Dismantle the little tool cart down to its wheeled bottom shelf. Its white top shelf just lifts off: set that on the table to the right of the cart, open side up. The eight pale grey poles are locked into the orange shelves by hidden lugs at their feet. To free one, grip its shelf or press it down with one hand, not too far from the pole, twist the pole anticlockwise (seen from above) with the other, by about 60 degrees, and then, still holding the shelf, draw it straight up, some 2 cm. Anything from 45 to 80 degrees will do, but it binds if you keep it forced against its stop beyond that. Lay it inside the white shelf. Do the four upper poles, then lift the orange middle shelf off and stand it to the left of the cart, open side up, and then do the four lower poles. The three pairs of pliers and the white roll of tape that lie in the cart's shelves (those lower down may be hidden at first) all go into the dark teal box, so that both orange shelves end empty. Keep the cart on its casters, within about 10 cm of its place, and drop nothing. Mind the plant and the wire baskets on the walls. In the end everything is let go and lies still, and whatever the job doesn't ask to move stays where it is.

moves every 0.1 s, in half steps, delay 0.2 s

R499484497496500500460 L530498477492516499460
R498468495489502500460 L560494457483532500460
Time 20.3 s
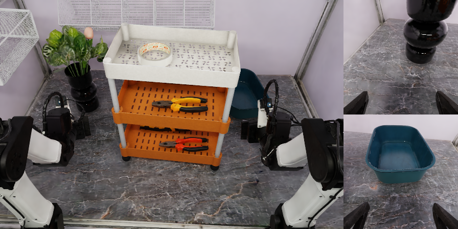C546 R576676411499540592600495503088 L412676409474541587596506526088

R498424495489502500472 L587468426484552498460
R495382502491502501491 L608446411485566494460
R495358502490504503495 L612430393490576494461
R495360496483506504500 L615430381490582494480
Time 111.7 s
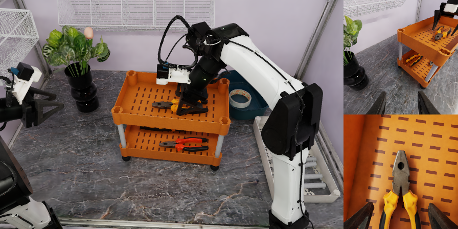C546 R506642393452587498498502600075 L424628384572534561565499424040

R498510495
R498510493498498499460
R498510493498498499460
R499510491498498499460
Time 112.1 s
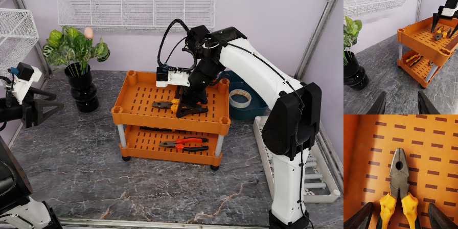C546 R506642393451587498498501600057 L424628384572534561565499424040

R500510494498500499460
R500508494496500499460
R500508494497500497460
R503496486493498495490
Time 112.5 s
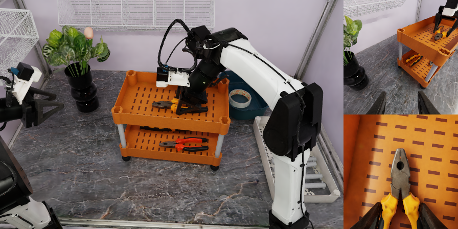C546 R506642393451587499498500600053 L424628384572534561565499424040

R508482479490498494490
R507458483491500495490
R505438487494500498490
R497436503501500503490
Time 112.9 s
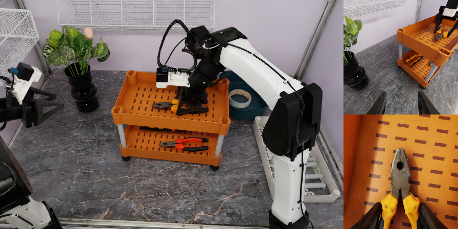C546 R507641391454589495498504600053 L424628384572534561565499424040

R492444510506500507490
R493468508
R496486505
R496490505
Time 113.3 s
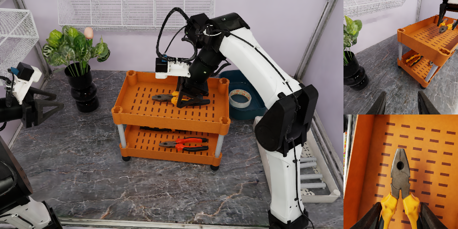C546 R506633392453588497498502600053 L424628384572534561565499424040

R495488507
R493486508
R492486510
R493486508
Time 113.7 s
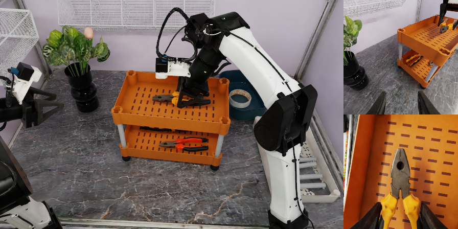C546 R506633392454589496498503600053 L424628384572534561565499424040

R496490505
R497494501
R497496501
R497496501
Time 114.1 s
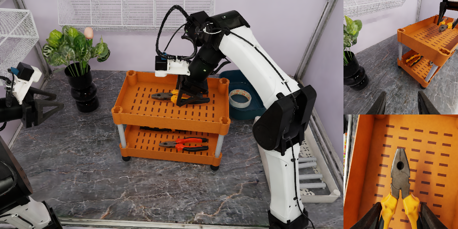C546 R506632392453588498498502600053 L424628384572534561565499424040

R497496501
R497496501
R499496502
R499496502
hold
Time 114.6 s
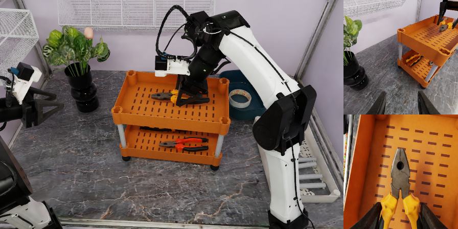C546 R506632392452588497498502600053 L424628384572534561565499424040

hold
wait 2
R517476511504518501490 L520494493497498503500
R534454517506534500490 L541488488495496507500
R564418540516548508490 L585478479496506516500
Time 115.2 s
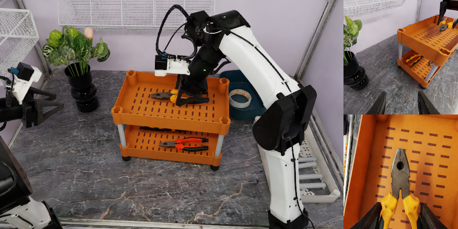C546 R506632393452587498500503600053 L425628383571535561566499424040

R590386556527554513490 L620470473495516524500
R613388578531554519490 L635480477484528530500
R620402594533550521490 L635494484474532535500
R623440608523550524490 L634494492473536541500
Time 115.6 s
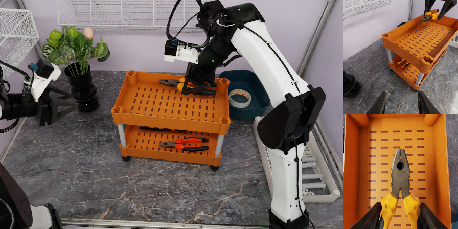C546 R515621401448584515523496597053 L443623378575543551554505416040

R616466622518550526490 L637498489474536544500
R610500631509554527490 L637506489481538544500
R606530636501558526490 L635514488484540541500
R597574636489562524490 L627530493491538535500
